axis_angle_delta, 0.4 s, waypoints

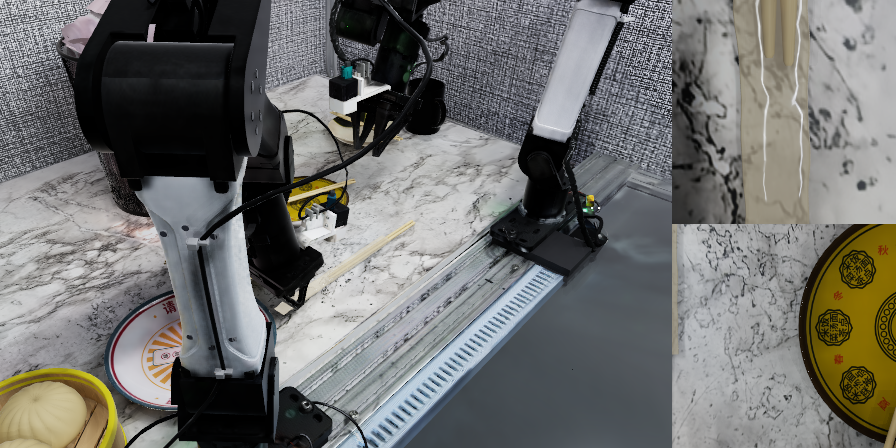R 231 -144 123, 0 42 -91, 100 0 0, 33. L 147 101 14, 0 -24 -97, -100 0 0, 14. Camera -282 464 516, 57 -60 -57, -72 -69 0

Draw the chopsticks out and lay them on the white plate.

right position: 0.0 0.0 -0.1; rotation: -0.32 -0.35 -0.88 0.5; gripper: 3.3
left position: -0.7 0.7 1.0; rotation: 0.64 0.67 -0.38 2.5; gripper: 0.7
